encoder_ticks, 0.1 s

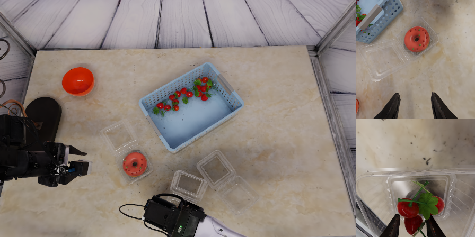R joints 68 105 63 -48 -1 1, 124 -13 22, 1 2 -100, 91 -41 0, 32. L joints 11 86 64 -64 32 110, 277 267 142, 17 -52 -84, -96 10 -26, 41. Camera 156 7 761, 37 -1 -93, -2 -100 0
2823,3245,2768,1505,2033,2064,32,2172,3026,2779,1315,2418,3297,41

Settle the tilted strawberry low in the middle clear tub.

2823,3245,2768,1505,2033,2064,26,2172,3026,2779,1315,2418,3297,41
